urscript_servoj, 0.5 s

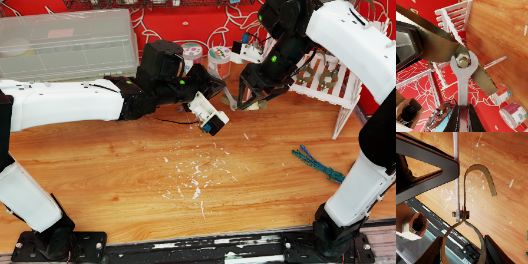R joints 26 91 96 -87 -22 -7, 243 -124 235, -4 40 -92, 54 -76 -35, 50. L joints -48 86 58 8 8 114, 300 -59 233, 52 -78 -35, 11 46 -88, 10. Camera -254 -4 708, 65 -1 -76, 0 -100 1
servoj([0.4451, 1.5929, 1.6774, -1.5162, -0.3822, -0.1241]) # right
rq_move(115) # right
servoj([-0.8291, 1.4988, 1.0065, 0.1336, 0.1408, 1.9904]) # left
rq_move(226) # left

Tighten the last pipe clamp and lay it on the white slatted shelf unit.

servoj([0.4480, 1.5916, 1.6735, -1.5154, -0.3740, -0.1240]) # right
rq_move(235) # right
servoj([-0.7661, 1.5123, 0.9864, 0.1608, 0.2030, 1.9074]) # left
rq_move(255) # left
